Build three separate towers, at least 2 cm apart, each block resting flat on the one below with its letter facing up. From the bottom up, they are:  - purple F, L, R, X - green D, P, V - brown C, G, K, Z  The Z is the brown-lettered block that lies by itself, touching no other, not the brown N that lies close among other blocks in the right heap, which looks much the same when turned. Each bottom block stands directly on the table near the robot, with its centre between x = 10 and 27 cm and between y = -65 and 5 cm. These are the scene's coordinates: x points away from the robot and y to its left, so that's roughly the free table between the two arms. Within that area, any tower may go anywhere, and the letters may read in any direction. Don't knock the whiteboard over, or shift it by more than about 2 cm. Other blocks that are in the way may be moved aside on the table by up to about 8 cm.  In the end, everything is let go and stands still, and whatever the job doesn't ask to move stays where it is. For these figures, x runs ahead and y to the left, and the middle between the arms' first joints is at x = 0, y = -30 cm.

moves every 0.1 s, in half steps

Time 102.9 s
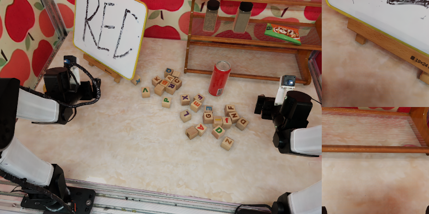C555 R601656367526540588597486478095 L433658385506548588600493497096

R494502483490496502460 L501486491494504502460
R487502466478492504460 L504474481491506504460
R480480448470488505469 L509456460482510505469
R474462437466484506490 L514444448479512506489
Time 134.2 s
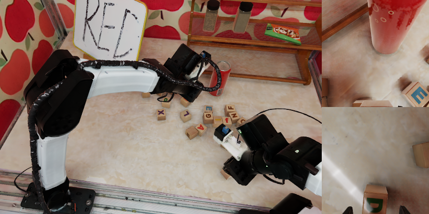C555 R552659310475592530574498568045 L529652371548575547570500428030

R472450534497478499500 L420482447502506499490
R463456550500478500500 L428476450503506497490
R457460561501476502500 L428470452505506496490
R463468550504482505500 L449468466506504493490
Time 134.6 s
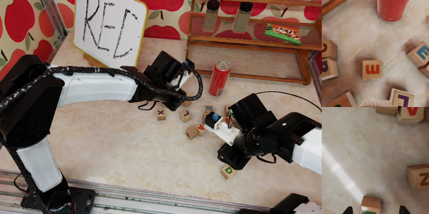C555 R547655318475594524567498574045 L516652364547577544568500427030

R461468555507482506500 L448474464505506496490
R458468559504482505500 L441482458503506497490
R453470569501480504500 L427488449502506499490
R461474555504484505500 L443484457503506497490
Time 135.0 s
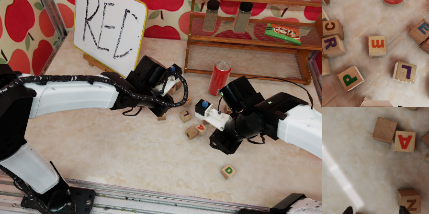C555 R542652327473594523561498579045 L507651358547576544567501426030

R462476553504482505500 L443486457503506497490
R460480554501482504500 L437494453500506500490
R455480566499480503500 L425502443499508503490
R463482550500484504500 L440498454498506501490
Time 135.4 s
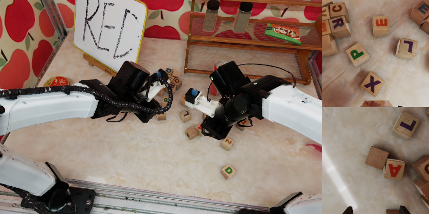C555 R536650336471593521554498584045 L497651352548576543566501425030

R466484547499484503500 L440502450498508501490
R465486548499482503500 L434508446497508503490
R458486559496480501500 L422514435495510504490
R468490544496484501500 L438510444495508504490
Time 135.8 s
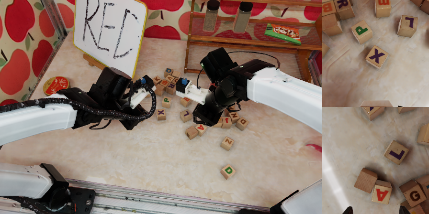C555 R530649345470593520548497588045 L487651346549576542565501424030

R468494540494484502500 L440512444495510504490
R468500540492482501500 L436518439495512504490
R462502551491480499500 L422524431495512504490
R472504534491484499500 L442518443495510504490
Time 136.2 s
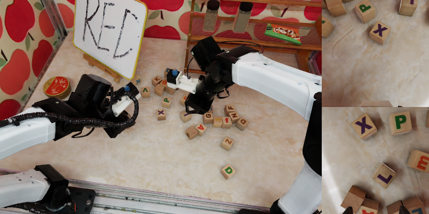C555 R524649354469594517541498591045 L476651340549576542563501423030

R470506535491484499500 L449518451496510501490
R466508541491482499500 L447520456498508501490
R461508549492482501500 L443522457500504500490
R460514547494482502500 L461528470500504500490
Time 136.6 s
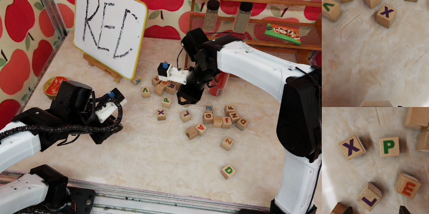C555 R518651363468594514534498594045 L468652337550575544564503423030

R467514536494484502500 L480534482497504499490
R468510534494486502500 L489540489
R475508524494488502500 L495530493497502499490
R480514514494490502500 L503520497
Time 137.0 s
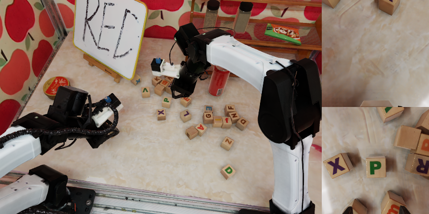C555 R514653371467593513528497596045 L465657336548577542564501423030

R484518504494492502500 L507516497501502497490
R484520502494494502500 L507516495
R482518505494494502500 L508516493497502499490
R481512507497494503500 L505514492
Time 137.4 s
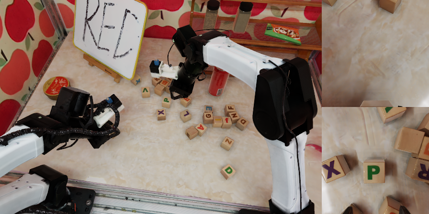C555 R513656372468594511526498596045 L465659336548577541564501423030

R483506506498496505500 L505512492
R487510501495496504500 L503508492
R487512499495498504500 L503508490
R486518497494498502500 L503508490
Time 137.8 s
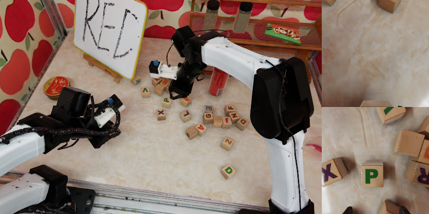C555 R512657373467594511526498597045 L466660336548577541564501423030

R488514496494498502500 L501508491
R488510496 L502504493
R487506494
R490504495
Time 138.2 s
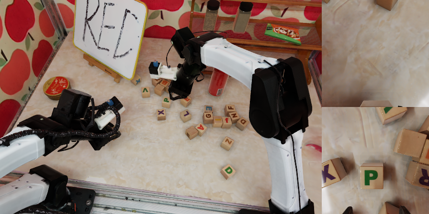C555 R512658373468594510526498597045 L466660335549577540563500423030

R488504496
R488504496
R490502495
R493500494
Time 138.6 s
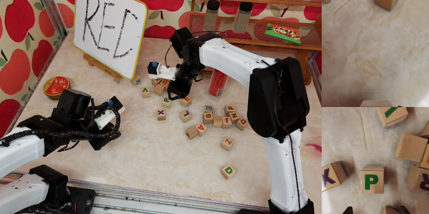C555 R511659373466594510525499597045 L466660335549577541564500423030

R497500493
R500500496
R502502495
hold
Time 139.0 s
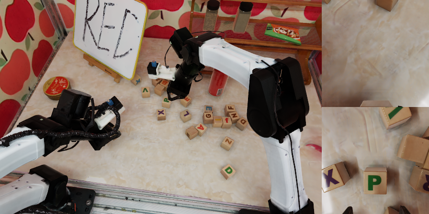C555 R511659372466594509525500597045 L466660335549577541564500423030

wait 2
R495514504503500501500
R486528508
R484540504
R489548498497500499500
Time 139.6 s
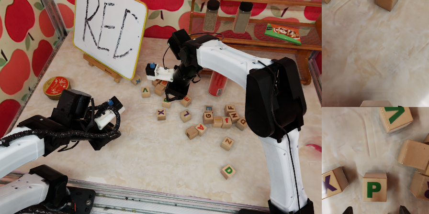C555 R509661372466594509524500597045 L466660335549577541564500423030

R495538498
R499522503
R500510504
R501508504
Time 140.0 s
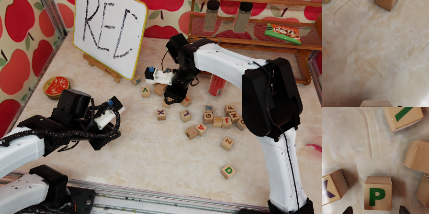C555 R508664372466594508524501597045 L466660335549577541564500423030

R501508504
R501508502
R502506499
R503504501
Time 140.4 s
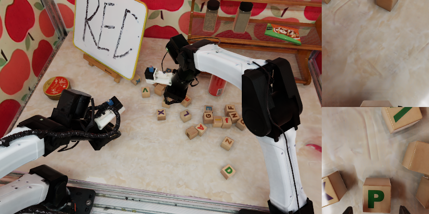C555 R508665372466594508524500597045 L466660335549577541564500423030

R494520507502502499500
R485534512504502500500
R483548506502500499500
R485550499499500498500
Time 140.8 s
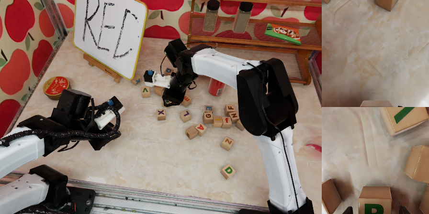C555 R507670373466594508525501597045 L466660335549577541564500423030

R492530501 L513504527506500498490
R495510504 L523508555513498495490
R498498505 L522506552513500495490
R500496504 L519514544509500496490
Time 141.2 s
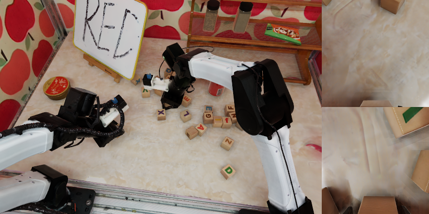C555 R506673373466594508525501597045 L468664340549577541564500423030

R499496503 L516514537507500497490
L511520524502498499490
L503524507496498501490
R501498502502500499473 L500510504
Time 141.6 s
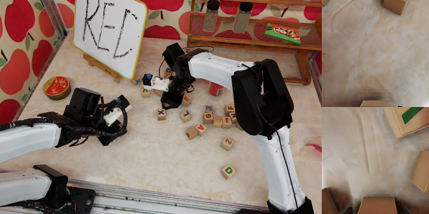C555 R506673373466594508525501597039 L469667342549577540563500423030

R501498502502500499473 L500504504
R501498502502500499485 L500502504
R501498502502500499489
R501498502502500499489
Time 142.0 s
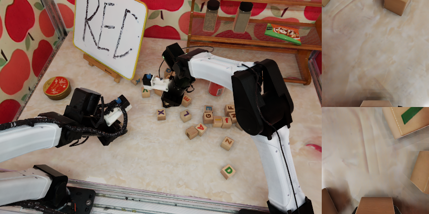C555 R506673373466594508525501597030 L470667342549577540563500423030

R501498502500500500489
R500468504504500500490
R497438508508500503490
R497426508508500505490
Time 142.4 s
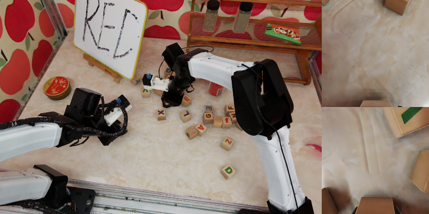C555 R506673373467594508525501597030 L469667342549577540564500423030

R498408505508500505490
R500394504506502504490
R506380498506510504490 L500504500
R511376489506516504490 L500510500
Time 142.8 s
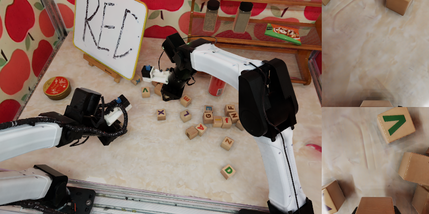C555 R506662374466593511527499596030 L469668343549577541564500423030

R531392463504522505490 L500508500500502500517
R541408446504522505490 L499506498500502500517
R544434441501520504490 L500500500502502499512
R543450443503520503490 L502488499
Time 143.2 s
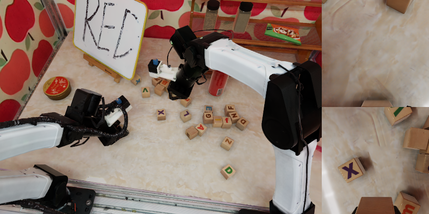C555 R512651365467593514536499593030 L469669343549577541564500423045

R543460445503520503490 L501476497
R548464439503520503490 L501464497
R546460440506520504490 L501454497
R546460440507520506490 L500448496501504502500
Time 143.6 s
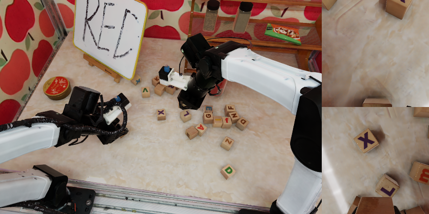C555 R521648353469594516545500589030 L469664343549577542564501423045

R546464440506520504490 L496450491497504503500
R531472463504516505490 L496468489495504504500
R531476463503516503490 L508468493493508509530
R535482452503516503490 L521466499492514512530
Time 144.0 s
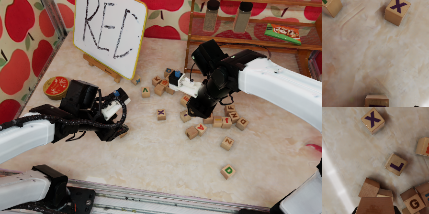C555 R527646345470594518552500586030 L470659343548578540563500423066

R550486434501518502490 L533454507494518513517
R535480452503514503490 L521466505495516510500
R533480458503514503490 L534476504496516512500
R539488451500516500490 L550480507496520512500
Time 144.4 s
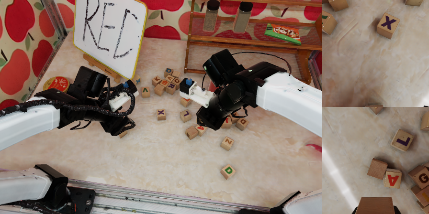C555 R533645337471593521558500582030 L476654345548581535557501418075

R550494434497518499490 L570472516499524513500
R540488446500514500490 L554472518501518508500
R541490444500514500490 L553476516500518511500
R546496440497516499490 L560484511497522514500
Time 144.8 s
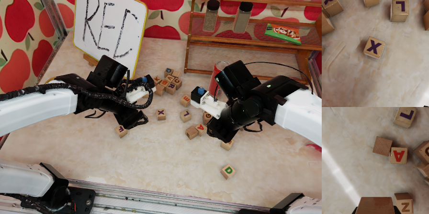C555 R539644328473593523563500577030 L487650348548583529548503413075

R555502426495518498490 L571484514495526515500
R541498446497514497490 L552488506496522512500
R541500446497514497490 L549490505496522512500
R544504441497516497490 L555492505495524515500
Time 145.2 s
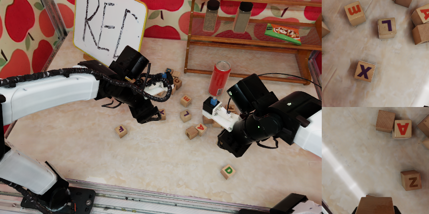C555 R546644319474594524568500573030 L497649351547585523538503408075

R552508429497518499490 L570492510494528517500
R550506434500518500490 L578498507492530518500
R544510442501516502490 L574504504491532521500
R536512454500514500490 L562508500489528521500
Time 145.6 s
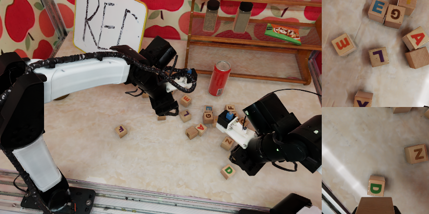C555 R553645309475593527574500568030 L512648355544589514525503403075

R523520470500512500490 L559512499489530521500
R510526486503510501490 L559514499489530521500
R502528495503508501490 L557516498489528521500
R501524502503506501490 L557518498490526519500
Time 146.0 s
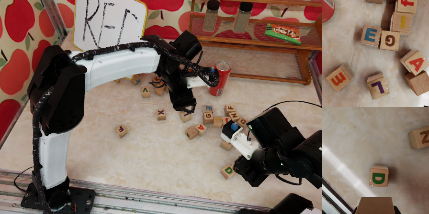C555 R555650305476593527576501565030 L525650358539592507512502401075

R497516508503504501490 L548518497491524516500
R497514510502502499490 L542516499492522514500
R497510508 L524514495493518511500
R498506507 L516518492493516511500
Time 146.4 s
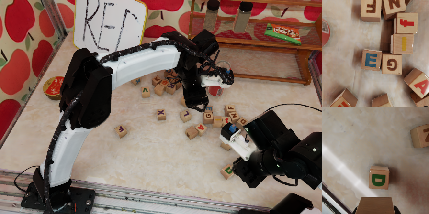C555 R555653305477594526577501564030 L534652360536593503504502400075

R498500507 L511520489495514508500
R498496507 L514520491496512506500
R498496507 L510520492496510506500
R498496507 L510516492496510506500
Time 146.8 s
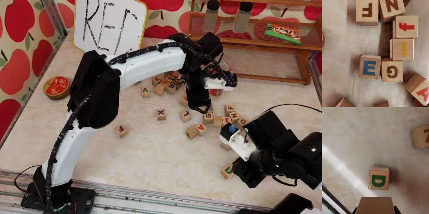C555 R555653305477594526577500564030 L537654361535594502501502400075

R498496505 L509512495497508503500
R500498504 L505514492495508504500
L503518490495506504500
L505520492495506504500
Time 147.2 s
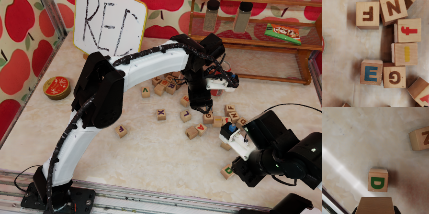C555 R554653306477593527577500564030 L538656361534594502500502400075

L503516490495506504500
L503510492497506503500
L502504493
L502502493
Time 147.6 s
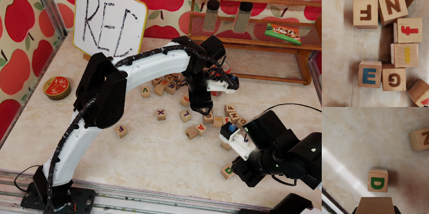C555 R554653306477593528577500564030 L538657361534594501499501400075

L500502494
L500502494
L499504492
L496504491
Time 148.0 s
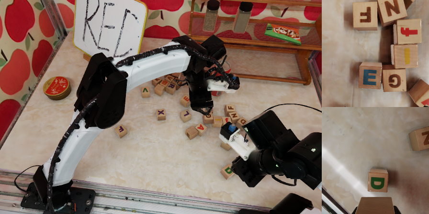C555 R554653306477593527577500564030 L539657361534594501498502400075

L497504493
L499502496
hold
hold
